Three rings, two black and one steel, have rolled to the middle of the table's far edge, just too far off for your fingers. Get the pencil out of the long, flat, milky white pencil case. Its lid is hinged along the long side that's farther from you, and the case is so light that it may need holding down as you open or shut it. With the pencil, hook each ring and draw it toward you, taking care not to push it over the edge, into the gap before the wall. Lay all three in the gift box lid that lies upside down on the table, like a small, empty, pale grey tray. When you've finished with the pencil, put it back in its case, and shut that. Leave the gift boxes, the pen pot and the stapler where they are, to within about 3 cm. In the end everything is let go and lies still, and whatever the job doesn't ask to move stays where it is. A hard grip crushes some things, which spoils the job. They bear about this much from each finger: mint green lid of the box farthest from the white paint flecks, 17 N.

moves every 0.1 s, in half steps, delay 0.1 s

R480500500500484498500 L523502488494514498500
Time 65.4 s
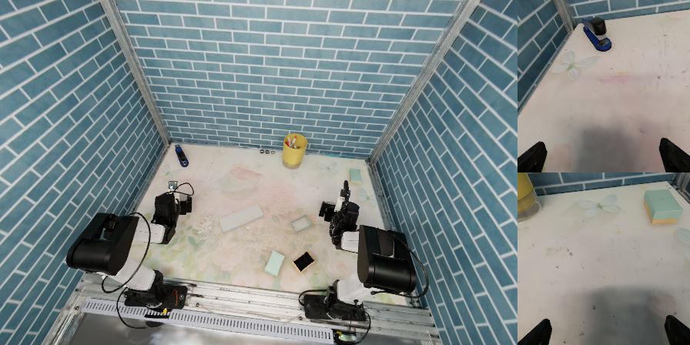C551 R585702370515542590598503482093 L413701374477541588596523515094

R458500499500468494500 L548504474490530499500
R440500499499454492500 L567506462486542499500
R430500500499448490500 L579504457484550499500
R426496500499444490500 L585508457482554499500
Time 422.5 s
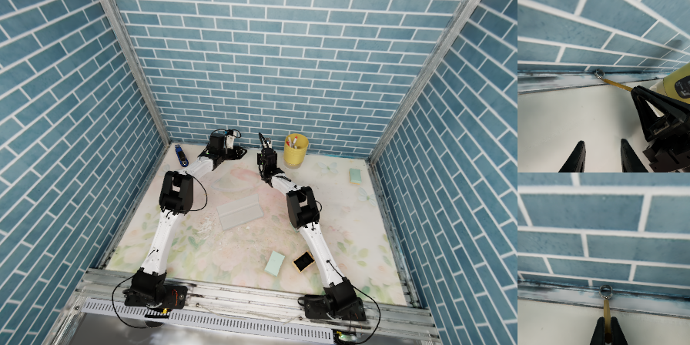C551 R511703456495517598600498506006 L483700442563546562576450460030

R500486502
R500486502
R500486502
R500486502
R500486502
R502488502
R502488502
R502488502
R502488502
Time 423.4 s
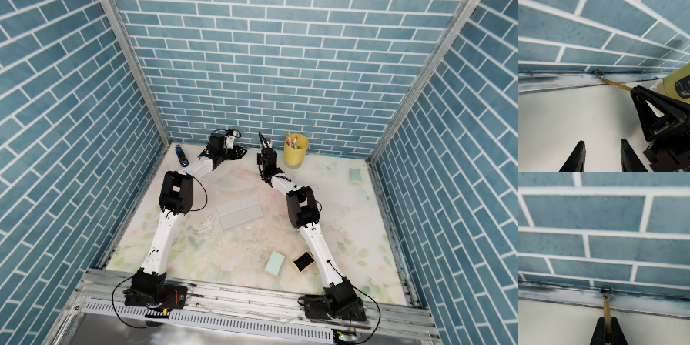C551 R511703456494517598600498506006 L483700442563546562576450460030

R502488502
R502488502
R502490502
R502490502
R502490502
R502490502
R502490502
R502492502
R502492502
R502492502
R502492502
R502492502
R502494502
R502494502
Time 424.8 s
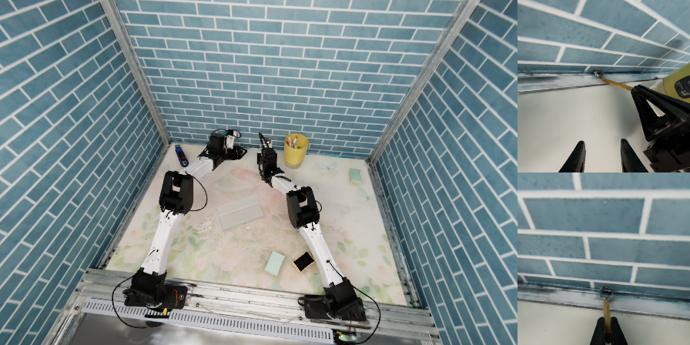C551 R511702456494516599600499506006 L483700442563546562576450460030

R502496500
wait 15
R502518500498500498500
R504532498496498496500
R504534498
R504544498494498496500
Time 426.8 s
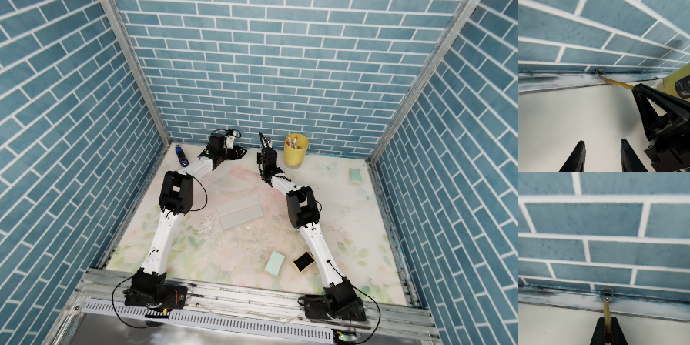C551 R511702456494515599600499506006 L483700442563546562576450460030

R504552498492498497500
R504554498490498497500
R504554498490498497500
R506554498490498497500
R506548498492498497500
R504542498492498497500
R504538500492498497500
R504532500494498496500
R504528500494498496500
R504526500494498496500
R504522500494498498500
R504520500
R504520500
R504518500
R504520500
R504520500
R504520500
R502520500496498496500
R502518500
R502518500
R502518500
R502518500
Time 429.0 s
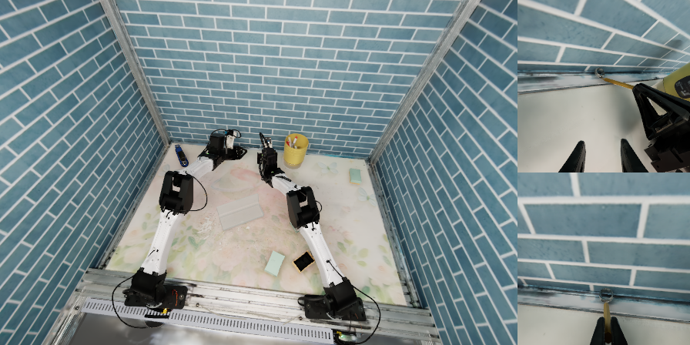C551 R511702456494514599600499506006 L483700442563546562576450460030

R502518500
R500516498
R500514498
R496512498
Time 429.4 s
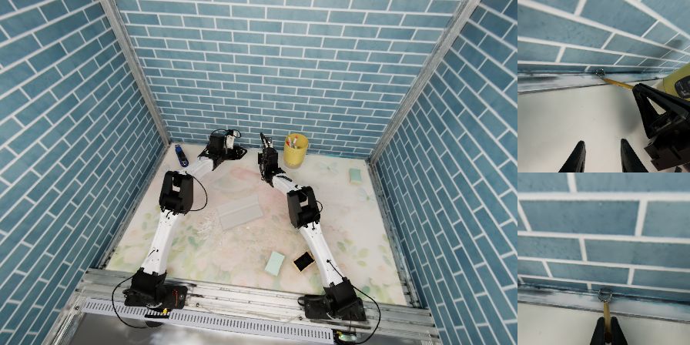C551 R513702456494515599600498506006 L483700442563546562576450460030

R488514495
R475518490494496500500
R477518492494496500500
R475518492494496500500
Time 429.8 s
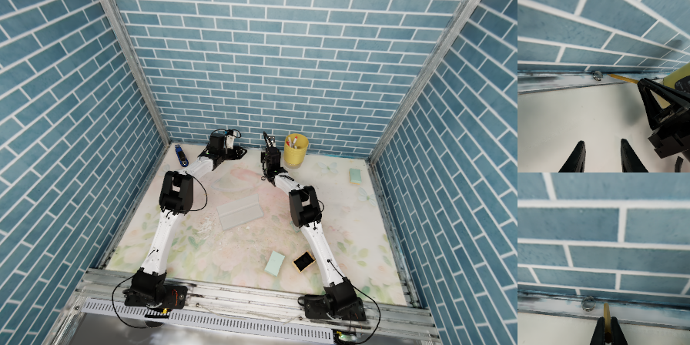C551 R516701458496514599600498504006 L483700442563546562576450460030

R477516492496496500500
R481518493
R492520495
R502518498
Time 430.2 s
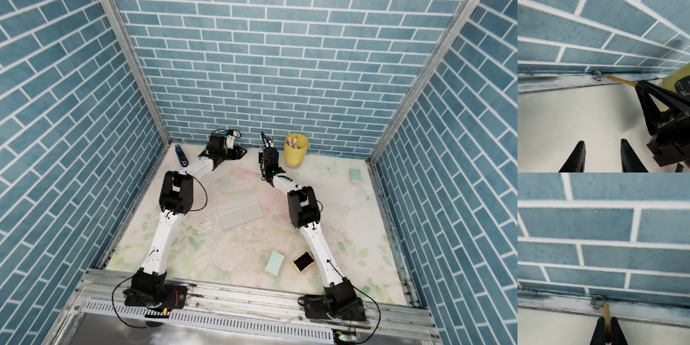C551 R513701457495514599600498506006 L483700442563546562576450460030

R506518500
R506514500
R506512500
R506508500
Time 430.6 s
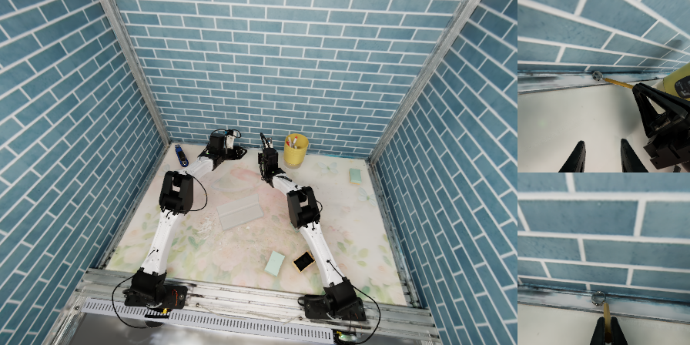C551 R513702456494515599600498506006 L483700442563546562576450460030

R504508500
R506484502500500502490
R508462503504502502495
R506452504
R502442504506500502496
R502434504508500503496
R502428504508500503496
R502426504508500503496
R502424504510500503496
R502426504510500503496
R502426504510500503496
R500426504510500503496
R494428504510498501496
R491432507510496501496
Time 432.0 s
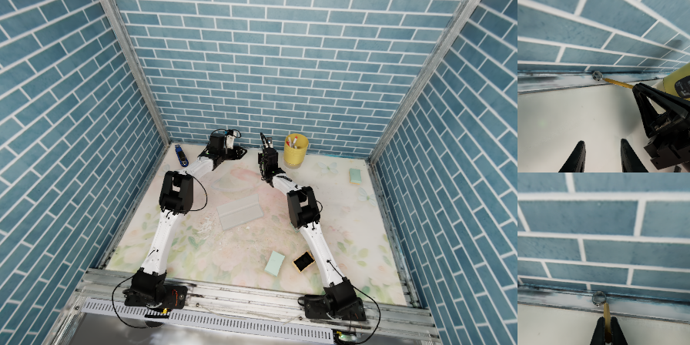C551 R512702456494515599600499506006 L483700442563546562576450460030

R489440509512496501496
R487452509510496499496
R485466507510496497496
R484482505506494498496
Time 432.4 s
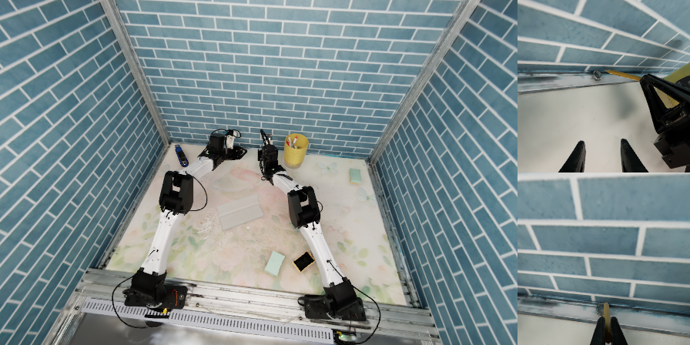C551 R511696457493512599600500507006 L483700442563546562576450460030

R484498505504494496496
R488510505502496494496
R492516503502498494496
R496530502500498494496
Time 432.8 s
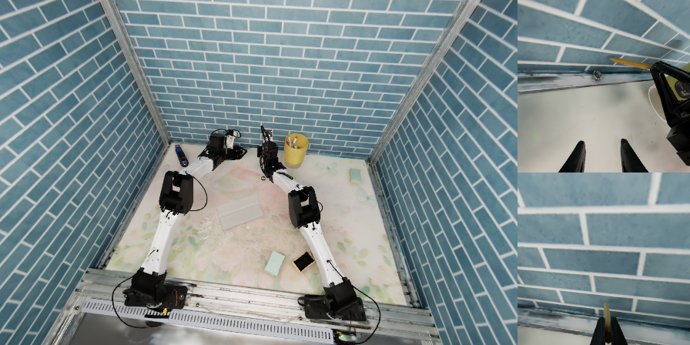C551 R511690458492508599600501508006 L483700442563546562576450460030

R496542500495498492496
R496540500496498494496
R496540500496498494496
R498536500498500494496
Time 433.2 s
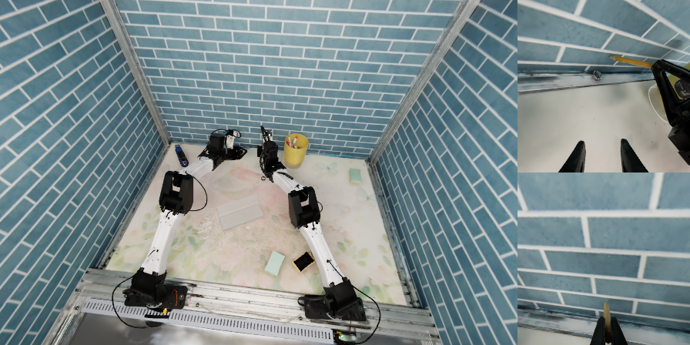C551 R511690458491508599600500509006 L483700442563546562576450460030

R498522500
hold
R498486500
R496480500
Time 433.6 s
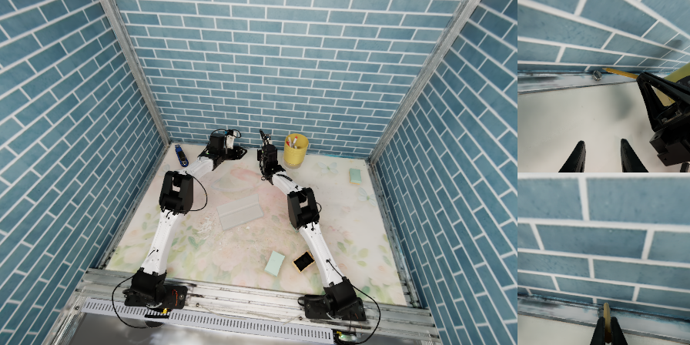C551 R511697458491511599600497509006 L483700442563546562576450460030

R496482500
R496482500
R496484500
R498488500
R498490500
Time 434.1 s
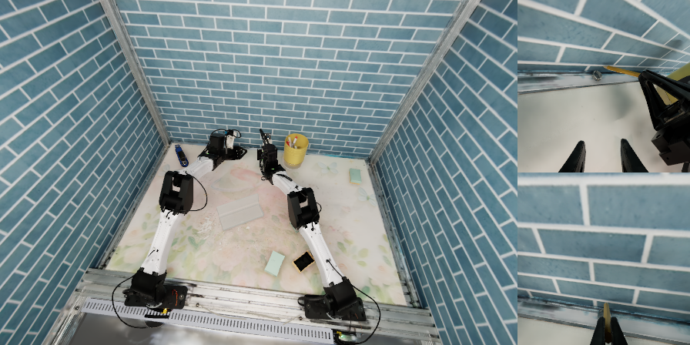C551 R510696458491510599600497509006 L483700442563546562576450460030

R498492500
R498494500
R498494500
R498496500
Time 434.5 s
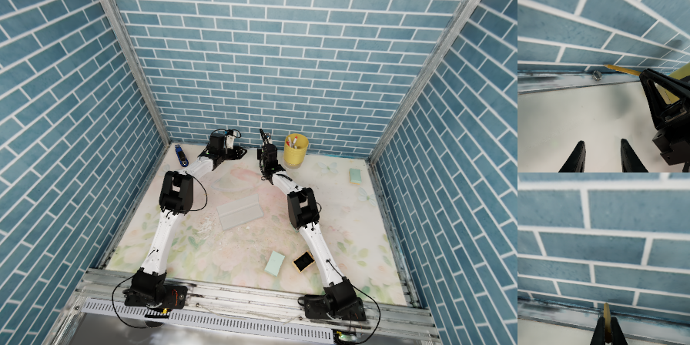C551 R510695459491509599600497509006 L483700442563546562576450460030

hold
hold
hold
hold
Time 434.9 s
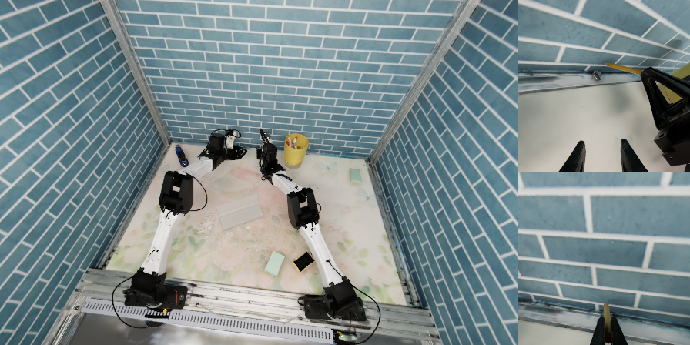C551 R510694459491509599600498509006 L483700442563546562576450460030

hold
R502510500
R502516500496500500496
R504524500
R504532502494500498496
R506540502494500498496
R508548501492502497496
R510562499490502497496
R512566501488502497496
R512566499488502497496
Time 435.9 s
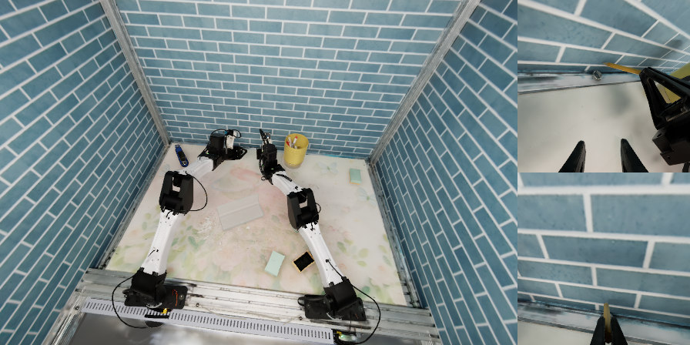C551 R510695459491509599600498509006 L483700442563546562576450460030

R512562499488502497496
R512558499490502497496
R512558499490502497496
R512556499490502497496
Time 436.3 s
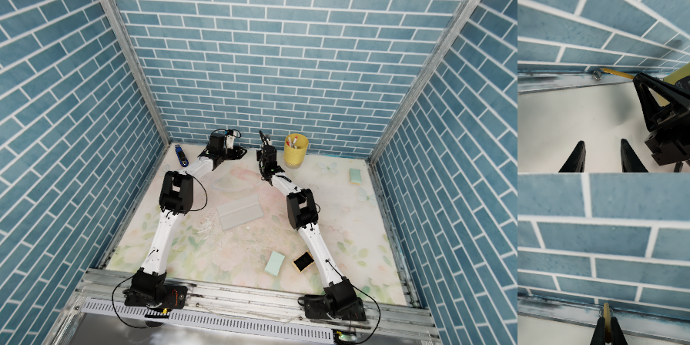C551 R510698459491510599600497509006 L483700442563546562576450460030

R512550499490502497496
R514544499492502497496
R516540499494504498496
R518540499494504498496
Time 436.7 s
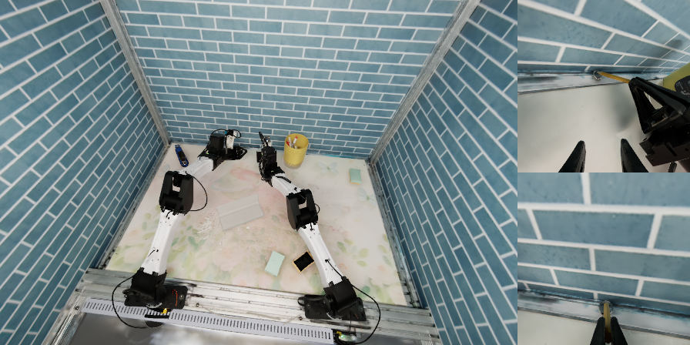C551 R510701459491511599599497510006 L483700442563546562576450460030

R522540498496506498496
R524542498496506498496
R526542498496506498496
R526538498498508498496
R526534500498508498496
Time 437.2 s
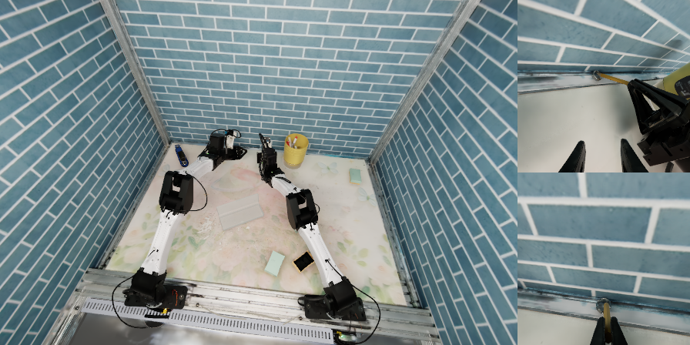C551 R510702458492511599600497508006 L483700442563546562576450460030

R524528500500508498496
R526530500500508498496
R526532498500506498496
R528536498498506498496
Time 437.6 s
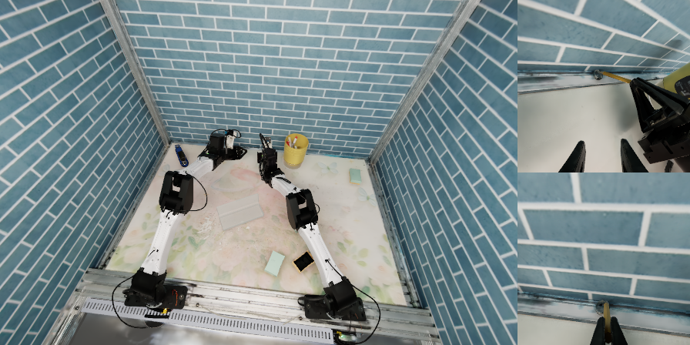C551 R511701458494509599600497506006 L483700442563546562576450460030

R526534498498506498496
R524524498498506498496
R524516500500506500496
R522514500
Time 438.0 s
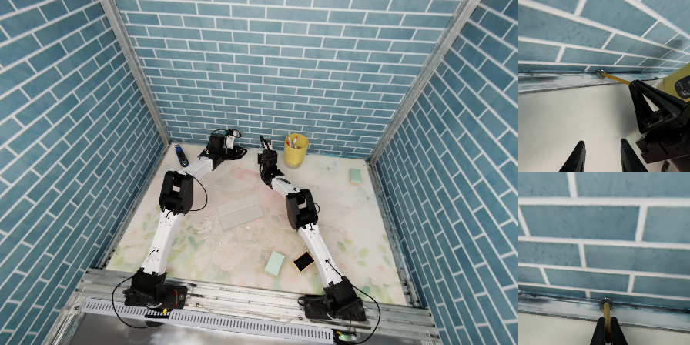C551 R512703458495508600600497505006 L483700442563546562576450460030

R522512500
R522514500
R520514500
R520514500
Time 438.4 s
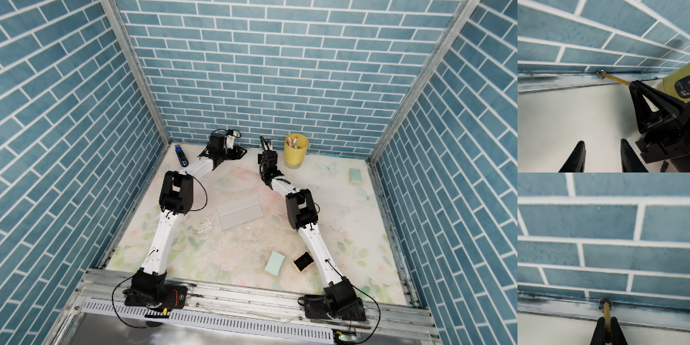C551 R512703458496507600600497504006 L483700442563546562576450460030

R520512500
R520512500
R518510501
R512510501496504498496
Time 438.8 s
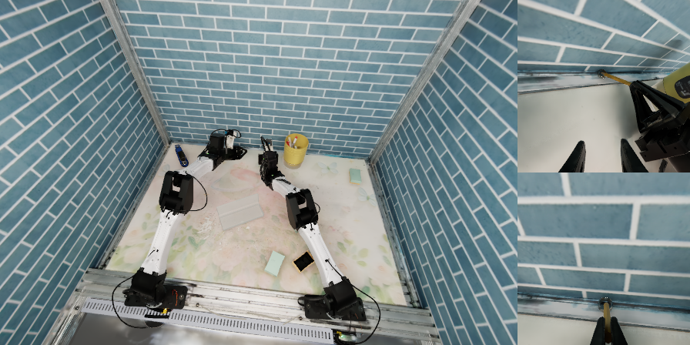C551 R514703458497506600600498504006 L483700442563546562576450460030

R506510500494502496496
R500508498
R500506498
R500506498
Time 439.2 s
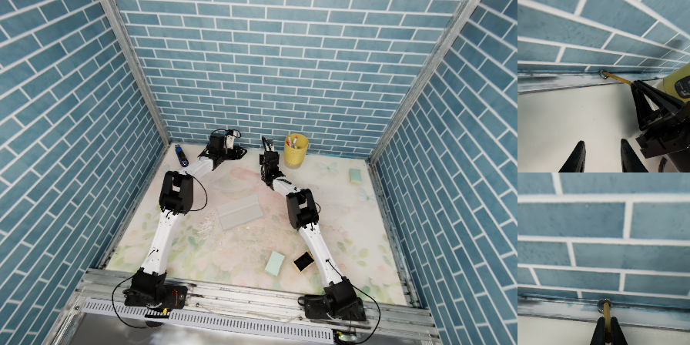C551 R515704458497506600600497503006 L483700442563546562576450460030

R500508498
R500508500
R500508500
R500508500
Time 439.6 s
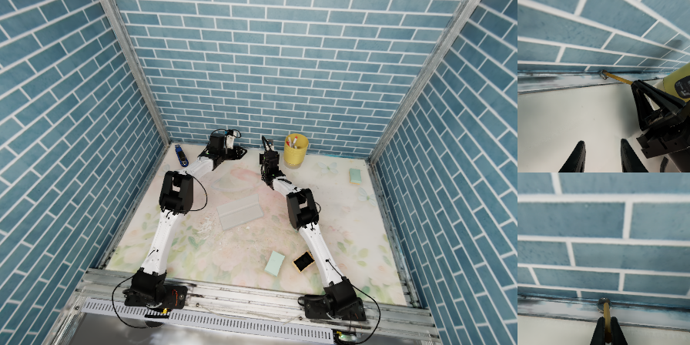C551 R515703458498507600600497503006 L483700442563546562576450460030

R500508500
R500508500
R500506500
R498492500502500500496
R498476502504500502496
R498464504506500502496
R498452504508500503496
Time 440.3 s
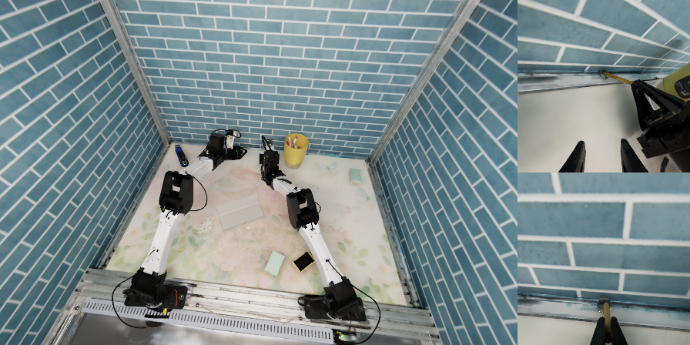C551 R515703458498507600600497503006 L483700442563546562576450460030

R494442502510500503496
R492436503512500505496
R488432503514498505496
R484430501517496507496
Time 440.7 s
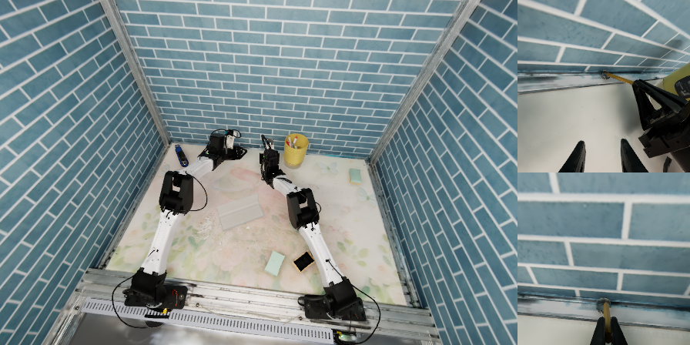C551 R515703458499509600600496502006 L483700442563546562576450460030

R484430501517496507496
R486430503519496507496
R486432503519496507496
R486432503519496509496
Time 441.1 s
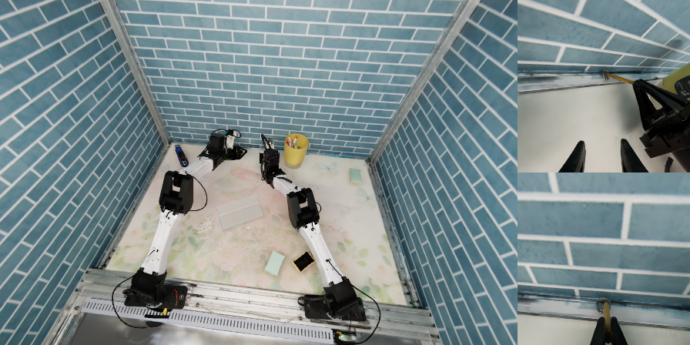C551 R515703458499511599600495502006 L483700442563546562576450460030

R486432503519496509496
R486432503519496509496
R488434505519498509496
R492440505519498507496
R492452505517498507496
